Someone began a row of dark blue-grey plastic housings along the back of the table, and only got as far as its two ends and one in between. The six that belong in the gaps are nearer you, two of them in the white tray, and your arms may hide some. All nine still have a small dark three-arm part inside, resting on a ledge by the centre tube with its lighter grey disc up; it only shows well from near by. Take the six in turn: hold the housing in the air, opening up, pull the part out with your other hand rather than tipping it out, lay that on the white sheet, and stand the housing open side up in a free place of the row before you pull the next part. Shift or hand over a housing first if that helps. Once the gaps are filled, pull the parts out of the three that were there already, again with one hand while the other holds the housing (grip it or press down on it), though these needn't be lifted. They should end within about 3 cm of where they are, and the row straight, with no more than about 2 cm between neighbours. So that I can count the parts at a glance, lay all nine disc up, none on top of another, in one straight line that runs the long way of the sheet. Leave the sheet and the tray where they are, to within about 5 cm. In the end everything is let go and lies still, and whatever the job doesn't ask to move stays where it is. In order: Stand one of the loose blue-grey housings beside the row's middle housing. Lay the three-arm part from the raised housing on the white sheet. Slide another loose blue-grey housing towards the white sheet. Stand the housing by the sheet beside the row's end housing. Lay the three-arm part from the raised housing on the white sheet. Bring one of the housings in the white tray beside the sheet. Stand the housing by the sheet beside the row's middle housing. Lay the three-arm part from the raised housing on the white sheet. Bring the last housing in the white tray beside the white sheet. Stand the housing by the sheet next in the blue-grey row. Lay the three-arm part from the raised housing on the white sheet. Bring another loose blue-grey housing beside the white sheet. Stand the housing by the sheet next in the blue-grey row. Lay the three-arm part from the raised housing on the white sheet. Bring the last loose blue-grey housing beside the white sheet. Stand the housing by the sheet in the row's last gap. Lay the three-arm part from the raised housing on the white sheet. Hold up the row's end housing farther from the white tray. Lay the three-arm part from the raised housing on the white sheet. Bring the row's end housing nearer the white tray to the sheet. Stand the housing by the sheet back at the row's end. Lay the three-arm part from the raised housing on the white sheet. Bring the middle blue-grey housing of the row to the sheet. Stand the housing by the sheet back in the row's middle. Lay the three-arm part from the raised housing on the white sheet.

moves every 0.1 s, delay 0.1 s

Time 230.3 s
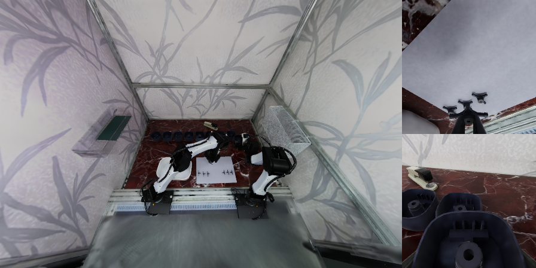C550 R591692401485531594599500516084 L523698343487598486569499427010

R541512526500514500500 L513510482505563495500
R529509519501510501500 L514508484505557494500
R517502510502506501500 L512508490505542494500
R510497506503503500500 L510507496505529493500
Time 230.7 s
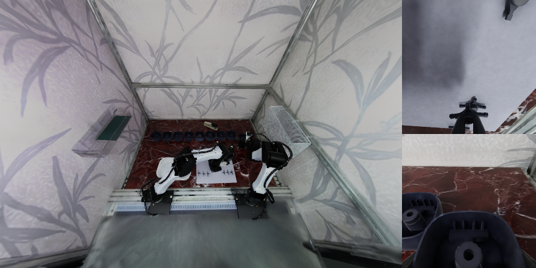C550 R600698408495534594600500506084 L525706333481598493517496402010

R507493504503502500500 L507505503505516493500
R506492504504502500500 L505504506505507494500
R505492503503502500500 L505499508505502494500
R506493503503502500500 L504497508505501495500
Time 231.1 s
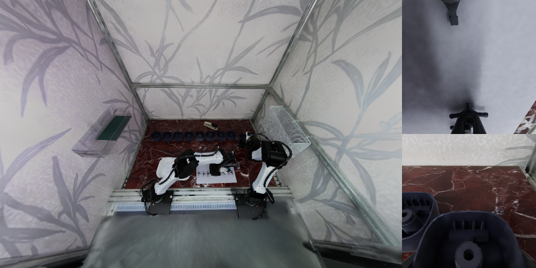C550 R601698408495534594600500505084 L525711331481598495505496400010

R505494503 L503495507504500496500
R504495503 L502496507504500496500
R501497501 L502496507504500496500
L502497507504500496500
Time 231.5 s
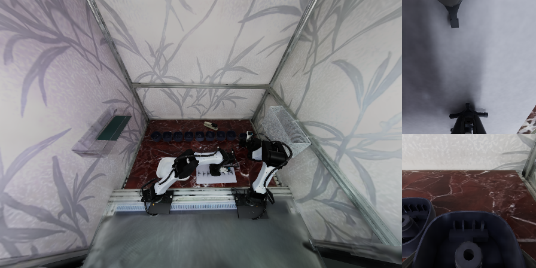C550 R602696409496531595600500504084 L525711331482598495504496400010

L502497507504500496500
L502497507504500497500
L502496507504500497500
L502496507504500497500
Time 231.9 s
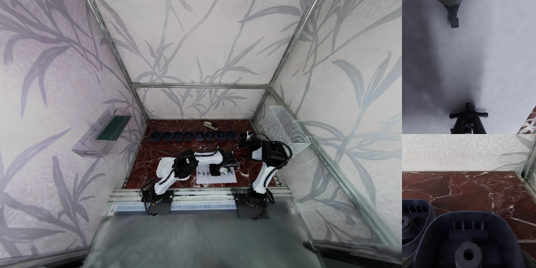C550 R602696409496531595600500504084 L525711331482598495504496400010

L502497507504500497500
L502497506503500497500
L502497506503500498500
L502497504
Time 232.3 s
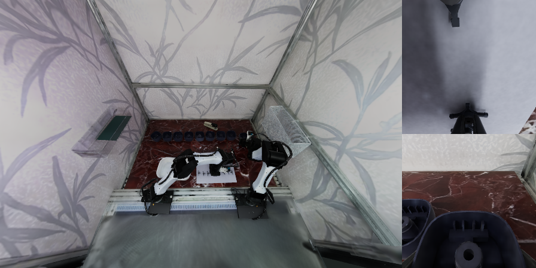C550 R602696409496531595600500504084 L525711332484599497504498400010

L501497503
L501497501
L500497500
L500497500
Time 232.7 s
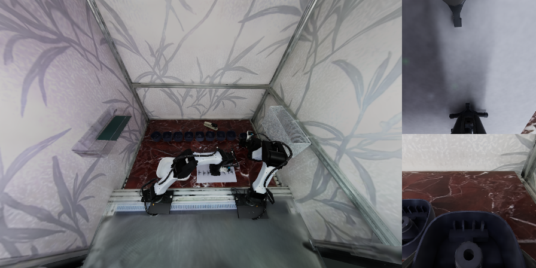C550 R602696409496531595600500504084 L526711333484599499504500400010

L500497500
L500497499
L500497498
L500497498
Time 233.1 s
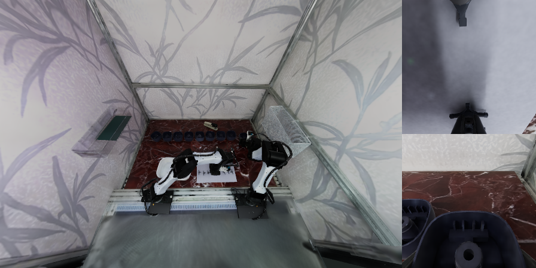C550 R602696409496531595600500504084 L526711334485599500504500400010

L500498498
L500498497
L500499498
L500499498
L501499498
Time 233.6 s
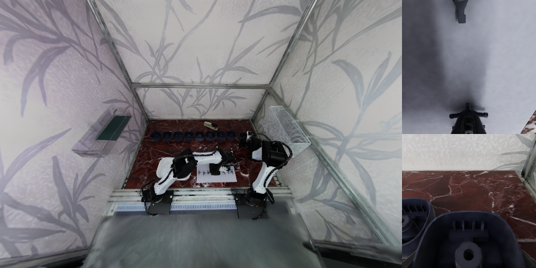C550 R602696409496531595600500504084 L525710333484599499504500400010

hold
hold
L501500500500500500529
L501500500500500500529
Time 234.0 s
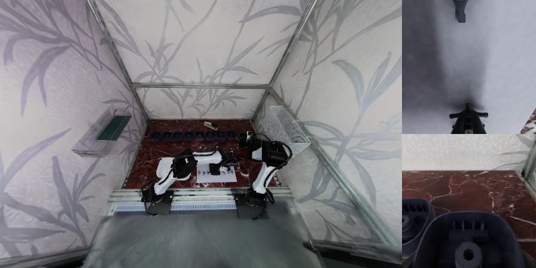C550 R602696409496531595600500504084 L525710333484599499504500400015

L501500500500500500518
R500499500
R499501503 L498494499
R497502506 L497487500
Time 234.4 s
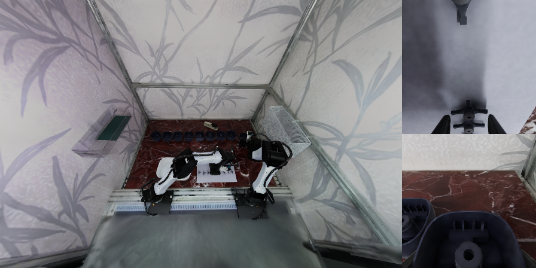C550 R602696409496531595600500504084 L526710334485599500504500400038

R498507513 L491476505500495498500
R499511519 L486468511501492497500
R498513526 L469469522501484496500
R498510529 L452476530500478497500
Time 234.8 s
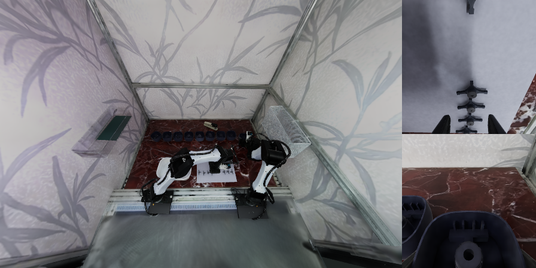C550 R602700411497533594600500503084 L524702335488599500508501400038

R498505529 L434487535499473499500
R498504527 L430492538499471499500
R498503521 L430493539500470498500
R497504517 L433492539500471497500
